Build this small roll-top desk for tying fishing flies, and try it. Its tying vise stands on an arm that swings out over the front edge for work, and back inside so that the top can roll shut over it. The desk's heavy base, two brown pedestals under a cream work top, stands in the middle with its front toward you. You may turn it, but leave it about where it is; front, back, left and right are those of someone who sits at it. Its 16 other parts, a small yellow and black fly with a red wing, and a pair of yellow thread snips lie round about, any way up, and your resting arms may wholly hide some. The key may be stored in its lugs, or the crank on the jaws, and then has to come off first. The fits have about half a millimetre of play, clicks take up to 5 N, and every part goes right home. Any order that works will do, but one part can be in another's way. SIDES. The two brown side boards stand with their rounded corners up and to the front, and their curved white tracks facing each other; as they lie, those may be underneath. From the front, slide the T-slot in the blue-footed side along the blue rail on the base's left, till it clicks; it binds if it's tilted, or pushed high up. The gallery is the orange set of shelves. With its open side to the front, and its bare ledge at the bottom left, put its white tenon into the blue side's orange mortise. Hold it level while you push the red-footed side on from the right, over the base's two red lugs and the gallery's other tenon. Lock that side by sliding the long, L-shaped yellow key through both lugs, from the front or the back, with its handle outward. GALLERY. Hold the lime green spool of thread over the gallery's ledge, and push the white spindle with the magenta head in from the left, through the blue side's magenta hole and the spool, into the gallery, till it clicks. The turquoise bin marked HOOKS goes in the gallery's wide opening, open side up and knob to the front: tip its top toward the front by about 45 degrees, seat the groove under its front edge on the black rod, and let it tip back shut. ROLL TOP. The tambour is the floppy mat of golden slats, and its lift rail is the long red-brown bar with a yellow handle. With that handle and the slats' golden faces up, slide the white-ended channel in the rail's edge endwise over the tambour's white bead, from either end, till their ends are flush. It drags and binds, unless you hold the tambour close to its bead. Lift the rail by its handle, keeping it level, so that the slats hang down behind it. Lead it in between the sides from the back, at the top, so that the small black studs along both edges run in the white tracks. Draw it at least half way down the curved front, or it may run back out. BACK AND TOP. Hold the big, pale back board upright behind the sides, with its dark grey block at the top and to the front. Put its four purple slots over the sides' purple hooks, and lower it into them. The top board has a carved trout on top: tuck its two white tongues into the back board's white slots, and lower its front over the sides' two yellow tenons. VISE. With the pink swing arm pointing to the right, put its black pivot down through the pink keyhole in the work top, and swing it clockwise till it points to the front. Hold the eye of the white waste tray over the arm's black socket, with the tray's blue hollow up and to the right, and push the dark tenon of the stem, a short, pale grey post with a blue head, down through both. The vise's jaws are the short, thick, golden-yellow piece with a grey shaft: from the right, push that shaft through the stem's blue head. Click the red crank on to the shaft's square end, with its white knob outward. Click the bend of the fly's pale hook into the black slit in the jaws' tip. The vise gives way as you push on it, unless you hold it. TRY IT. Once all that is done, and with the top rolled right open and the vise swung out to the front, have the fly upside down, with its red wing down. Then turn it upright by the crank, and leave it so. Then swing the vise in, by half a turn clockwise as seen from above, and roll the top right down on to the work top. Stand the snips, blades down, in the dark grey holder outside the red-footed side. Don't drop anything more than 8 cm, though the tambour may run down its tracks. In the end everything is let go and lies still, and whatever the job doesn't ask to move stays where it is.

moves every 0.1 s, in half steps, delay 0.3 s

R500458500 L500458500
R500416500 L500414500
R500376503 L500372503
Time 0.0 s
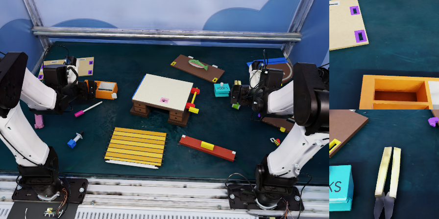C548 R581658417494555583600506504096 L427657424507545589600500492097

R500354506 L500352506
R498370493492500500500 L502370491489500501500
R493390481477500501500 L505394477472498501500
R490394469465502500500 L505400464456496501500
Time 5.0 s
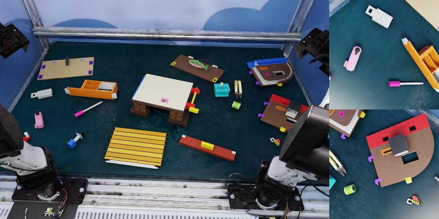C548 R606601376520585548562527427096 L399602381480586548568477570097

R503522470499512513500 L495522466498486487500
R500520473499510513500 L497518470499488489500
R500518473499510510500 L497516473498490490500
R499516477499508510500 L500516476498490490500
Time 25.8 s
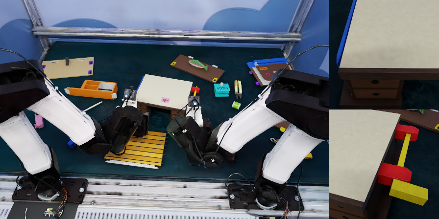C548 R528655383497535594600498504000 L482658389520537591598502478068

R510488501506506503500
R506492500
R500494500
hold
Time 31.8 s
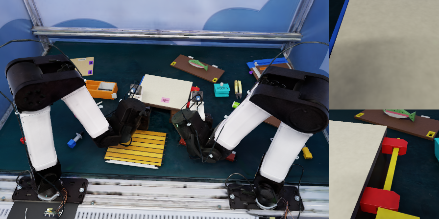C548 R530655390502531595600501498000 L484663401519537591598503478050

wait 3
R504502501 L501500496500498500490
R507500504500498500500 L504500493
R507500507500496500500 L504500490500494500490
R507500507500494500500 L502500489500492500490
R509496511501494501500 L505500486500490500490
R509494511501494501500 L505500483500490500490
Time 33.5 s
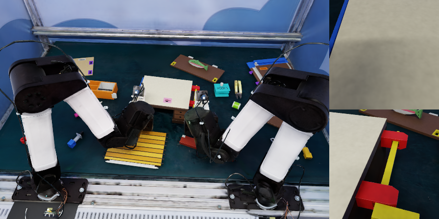C548 R533658392493534594600500507000 L486663399512538592599503486050

R499478516509488505500 L503498479501484501490
R497478516507488507500 L503496479501484501490
R495476517507486507500 L502496480503484500490
R495474517507486507500 L502496480503484500490
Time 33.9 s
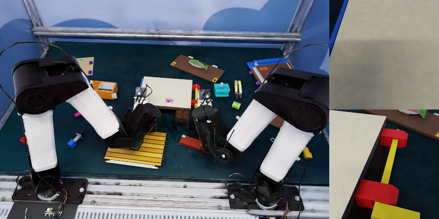C548 R535658394488535593599499513000 L488663397506538592600503492050

R492472515510488507500 L499496483503488500490
R488474508510490507500 L496496486503490500490
R485472505512492508500 L494496489504492501490
R486472506510494509500 L494496489504494501490
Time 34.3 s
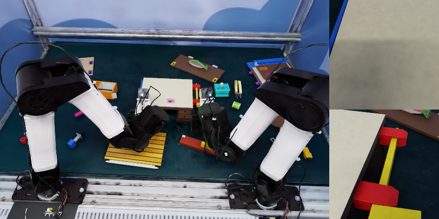C548 R537659395484536592599499517000 L489663396502538592600502497050

R486472506510496509500 L492496490504494501490
R488474508509498508500 L492496490504494501490
R489474506509498508500 L492496490504494501490
R489474506509498508500 L491496492504494501490
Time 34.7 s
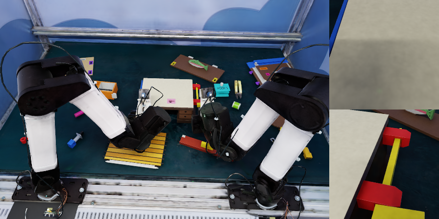C548 R536659395482536592598499520000 L489663395501539592600502498050

R490474508509498508500 L493496493
R490476508509500508500 L491496495
R490476508509500508500 L493496496
R492476506509500508500 L493496496
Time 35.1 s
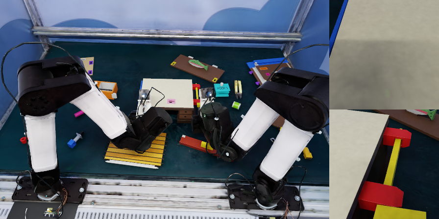C548 R536659395481536592598498521000 L489663395500538592600502499050

R493476507509500508500 L493496496
R493476507509500508500 L493496496
R493478507507500507500 L493496496
R493478507507500507500 L493496496
R493478507507502507500 L493496496
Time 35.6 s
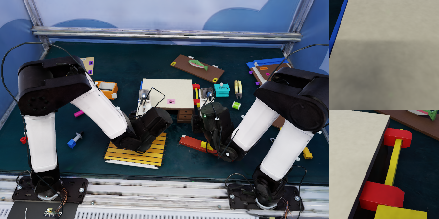C548 R536658395481535592598498521000 L489663395500538592600502499050

R493478507507502507500 L493496496
R495478509507502507500 L493496496
R495478509507502507500 L493496496
R495480509507502507500 L493496496
R496480507507502507500 L493496496
R495480509507502507500 L493496496
R496480507506502508500 L493496496
R496480507506502508500 L493496496
R496484504506502505500 L494496497501498501519
R499488499503500503500 L496498499501498501519
R500492494 L497500500500500500517
R501496490500500500500 L497504506
R501496490 L498504509
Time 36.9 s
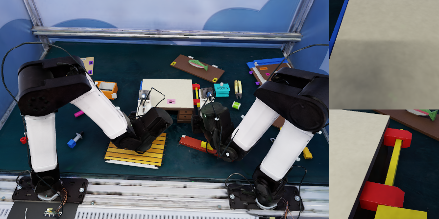C548 R536658395481535592598498521000 L489663394499538593600502500059

R502498491 L498504509
R503500494 L498504509
R512532489490500491500 L499504507
R528594472470500470500 L499504507
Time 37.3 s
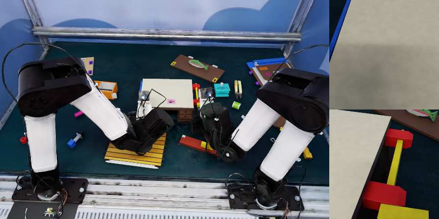C548 R534654395479530593598502522000 L489663393499537593600501501068

R535626464460498461500 L500504506
R534630466457498458500 L500504506
R528618469461498462500 L502504504
R520596478466498466500 L501504501
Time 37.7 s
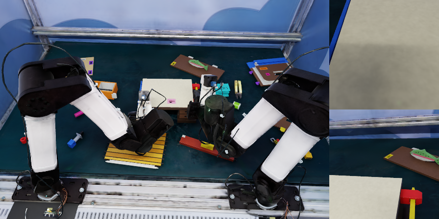C548 R532642398477515596597511522000 L489663394499537593600501501068

R516580482472498472500
R513562485476498479500
R512552487479498481500
R511544488482500484500
